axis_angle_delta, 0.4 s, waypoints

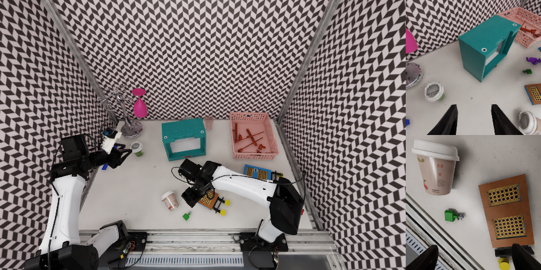R 158 -10 120, 2 24 -97, 72 -68 -16, 83. L 295 278 287, 71 -49 -51, -56 -83 0, 38. Camera -119 -55 878, 64 1 -77, 0 -100 -1

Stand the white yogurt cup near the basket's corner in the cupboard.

right position: 0.0 5.9 0.7; rotation: 0.13 0.61 -0.78 7.2; gripper: 8.3
left position: 0.0 0.0 0.0; gripper: 3.9
